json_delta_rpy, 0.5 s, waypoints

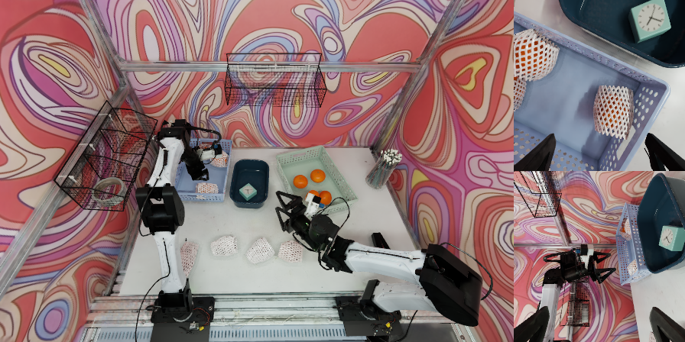R 277 -14 221, 80 60 -5, -4 -2 -100, 90. L 471 278 162, 21 -25 -95, -92 -37 -10, 86. Camera -130 63 885, 63 0 -77, -1 -100 0

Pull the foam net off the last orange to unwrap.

{"right": {"position": {"x": -0.1, "y": 0.2, "z": 0.1}, "rotation": {"roll": -0.1, "pitch": 0.0, "yaw": 0.0}, "grip": 1.00}, "left": {"position": {"x": -0.9, "y": -2.8, "z": -51.9}, "rotation": {"roll": 1.3, "pitch": 9.2, "yaw": -5.6}, "grip": 0.96}}
